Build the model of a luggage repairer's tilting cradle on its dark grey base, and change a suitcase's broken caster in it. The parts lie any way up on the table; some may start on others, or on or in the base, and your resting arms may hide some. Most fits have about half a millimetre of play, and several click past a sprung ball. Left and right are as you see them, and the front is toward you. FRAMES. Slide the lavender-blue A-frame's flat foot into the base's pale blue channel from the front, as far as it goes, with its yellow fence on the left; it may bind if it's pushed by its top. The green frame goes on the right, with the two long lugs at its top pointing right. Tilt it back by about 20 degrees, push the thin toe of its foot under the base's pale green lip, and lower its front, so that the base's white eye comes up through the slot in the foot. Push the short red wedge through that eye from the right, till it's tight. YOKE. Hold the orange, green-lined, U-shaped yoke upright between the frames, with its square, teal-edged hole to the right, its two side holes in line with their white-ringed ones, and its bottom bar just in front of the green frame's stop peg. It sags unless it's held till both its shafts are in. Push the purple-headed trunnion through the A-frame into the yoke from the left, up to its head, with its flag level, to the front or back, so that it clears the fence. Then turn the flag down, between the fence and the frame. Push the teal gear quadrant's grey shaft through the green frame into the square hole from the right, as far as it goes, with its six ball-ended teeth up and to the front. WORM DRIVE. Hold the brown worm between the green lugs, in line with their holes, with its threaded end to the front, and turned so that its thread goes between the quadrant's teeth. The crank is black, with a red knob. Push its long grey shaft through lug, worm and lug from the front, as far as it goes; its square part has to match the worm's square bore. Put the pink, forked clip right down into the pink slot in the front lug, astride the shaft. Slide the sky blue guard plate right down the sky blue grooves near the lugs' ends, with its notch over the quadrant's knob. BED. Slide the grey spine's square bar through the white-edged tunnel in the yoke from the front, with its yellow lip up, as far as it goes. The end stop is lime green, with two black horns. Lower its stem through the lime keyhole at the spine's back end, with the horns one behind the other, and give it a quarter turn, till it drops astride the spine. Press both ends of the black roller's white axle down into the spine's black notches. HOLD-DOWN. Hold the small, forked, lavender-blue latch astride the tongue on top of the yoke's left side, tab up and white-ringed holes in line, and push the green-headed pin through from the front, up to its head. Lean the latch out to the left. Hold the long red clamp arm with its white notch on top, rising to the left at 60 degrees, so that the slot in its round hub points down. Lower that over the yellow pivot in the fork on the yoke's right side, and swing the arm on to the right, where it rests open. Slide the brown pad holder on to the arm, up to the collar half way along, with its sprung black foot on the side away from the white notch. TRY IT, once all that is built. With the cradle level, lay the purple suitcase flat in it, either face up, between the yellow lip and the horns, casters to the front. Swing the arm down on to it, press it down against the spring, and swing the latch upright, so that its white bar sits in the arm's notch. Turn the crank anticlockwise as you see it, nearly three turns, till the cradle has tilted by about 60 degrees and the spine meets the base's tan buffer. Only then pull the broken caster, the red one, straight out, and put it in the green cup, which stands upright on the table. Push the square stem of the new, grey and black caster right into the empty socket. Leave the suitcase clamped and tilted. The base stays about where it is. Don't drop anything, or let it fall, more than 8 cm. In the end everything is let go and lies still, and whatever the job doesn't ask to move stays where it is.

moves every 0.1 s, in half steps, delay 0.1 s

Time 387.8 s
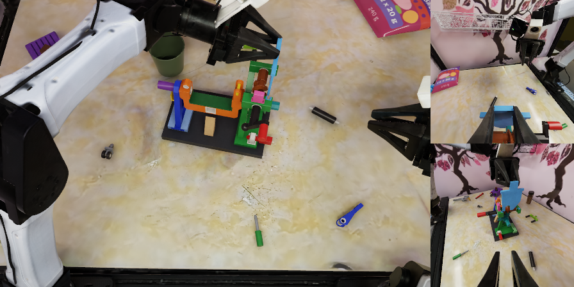C566 R563620311417529548551501586018 L529615336595524481481501402025

L502496498
L500496498
L500494498
L500494498
L500496498
L500496498
